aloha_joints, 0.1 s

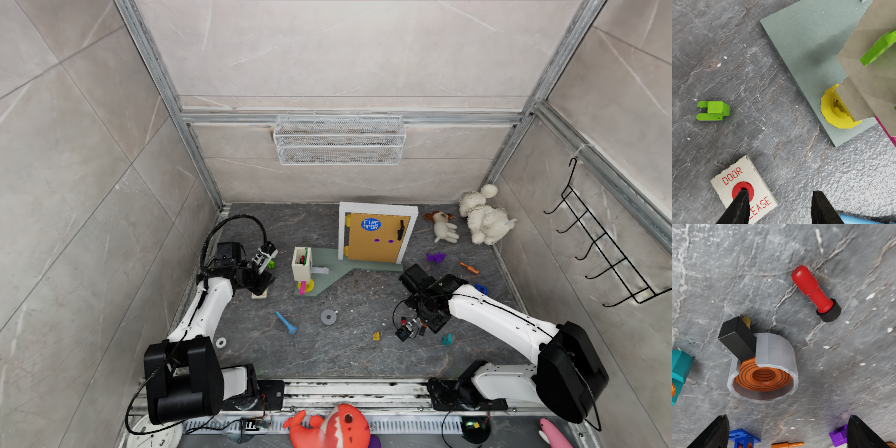R joints 36 76 46 -55 15 -95, 208 -215 84, 23 -17 -96, 77 64 7, 72. L joints 8 74 47 -35 23 38, 311 281 123, 48 -33 -81, -57 -82 -1, 36. Camera -120 63 901, 64 0 -77, 0 -100 0
[0.137, 1.300, 0.818, -0.607, 0.394, 0.658, 0.39, 0.621, 1.318, 0.806, -0.958, 0.268, -1.654, 0.77]

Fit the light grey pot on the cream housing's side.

[0.175, 1.419, 0.898, -0.583, 0.426, 0.720, 0.40, 0.612, 1.347, 0.780, -0.971, 0.267, -1.675, 0.78]
